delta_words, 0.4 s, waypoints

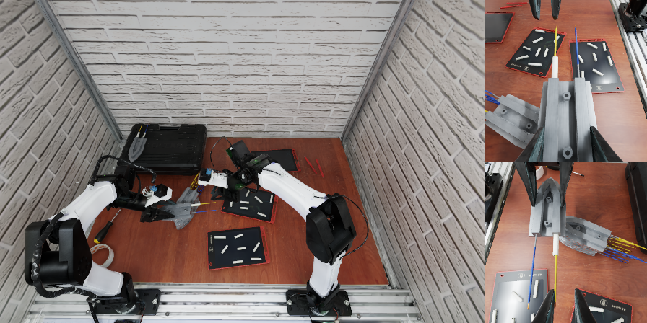R -91 716 428, -70 72 -3, -5 0 100, 17. L -241 754 392, 81 58 5, 7 -1 -100, 42. Camera 910, 1 78 63, 100 -1 0

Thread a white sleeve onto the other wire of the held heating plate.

R right 65 down 24 near 35 tipnear 1 ccw 4 tipleft 2 close 1 L close 42
